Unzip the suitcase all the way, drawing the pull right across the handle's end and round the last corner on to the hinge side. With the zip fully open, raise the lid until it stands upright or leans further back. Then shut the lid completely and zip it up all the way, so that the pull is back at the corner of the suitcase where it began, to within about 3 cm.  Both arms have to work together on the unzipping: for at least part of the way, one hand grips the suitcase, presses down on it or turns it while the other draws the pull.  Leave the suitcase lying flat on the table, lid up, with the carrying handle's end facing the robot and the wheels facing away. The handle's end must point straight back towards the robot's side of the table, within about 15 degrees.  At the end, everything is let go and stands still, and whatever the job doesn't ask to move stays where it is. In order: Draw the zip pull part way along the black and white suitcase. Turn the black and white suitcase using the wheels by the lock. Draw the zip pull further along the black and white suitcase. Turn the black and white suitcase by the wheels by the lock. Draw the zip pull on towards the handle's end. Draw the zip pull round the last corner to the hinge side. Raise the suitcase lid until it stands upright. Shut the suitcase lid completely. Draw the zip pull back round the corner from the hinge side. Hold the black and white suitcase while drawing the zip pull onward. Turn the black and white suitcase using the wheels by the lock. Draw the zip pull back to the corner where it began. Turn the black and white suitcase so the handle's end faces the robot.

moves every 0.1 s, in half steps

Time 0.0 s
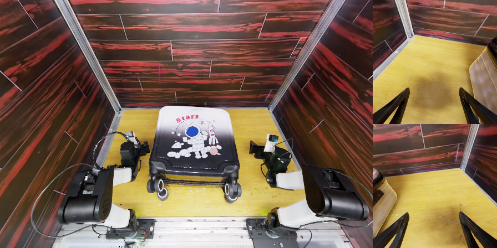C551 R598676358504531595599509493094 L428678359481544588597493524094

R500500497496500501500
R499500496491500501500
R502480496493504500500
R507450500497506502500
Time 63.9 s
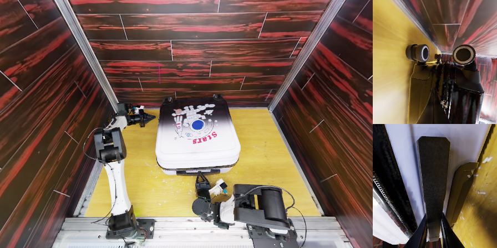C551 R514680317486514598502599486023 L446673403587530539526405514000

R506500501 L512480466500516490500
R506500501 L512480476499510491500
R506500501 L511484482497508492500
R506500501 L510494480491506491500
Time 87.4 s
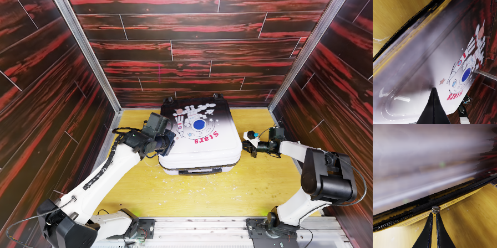C551 R567675351417543536537494593008 L483643338532582548544442569000

R486504498493492525493 L495510489495500504500
R486504498492492523493 L495510489495500504500
R486502498492492523493 L495510489495500504500
R486504495491492521493 L496510488492500503500
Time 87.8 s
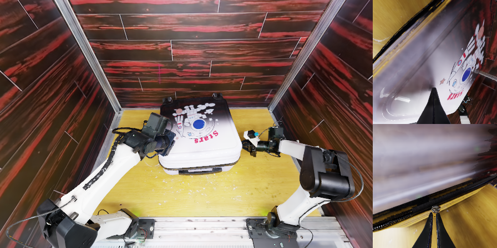C551 R567675352415540535536495593008 L483643338532582549544442569000

R487502489491494519493 L496510488492500503500
R488502487492496516493 L498510487492500503500
R488504484491496514493 L497510485492500503500
R489502485492496513493 L497510485492502503500
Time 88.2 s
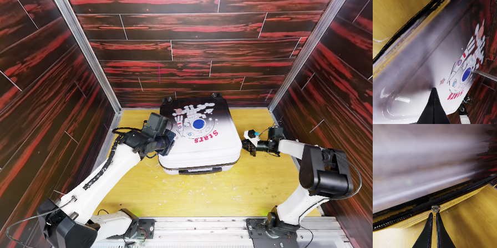C551 R567675353414538534535495593008 L483643338531581549544442569000

R488504484491496511493 L497510485492502503500
R488504484491496511493 L497510485492500503500
R489502485491496511493 L497510485492502503500
R492504486491498509493 L497510485492502503500
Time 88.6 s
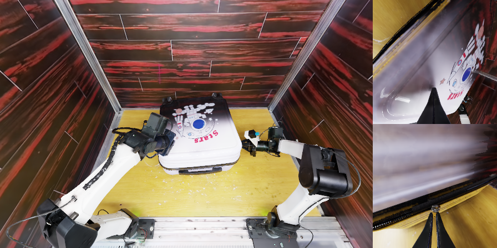C551 R567675353413537534535496594008 L483643338531581549544442569000

R494502485491498509493 L497510485492502503500
R494502485492498506493 L497510485492502503500
R493502488492498506493 L497510485492502503500
R495502486491498504493 L498510487492502503500
R501504494496500501523 L494504482491500504500
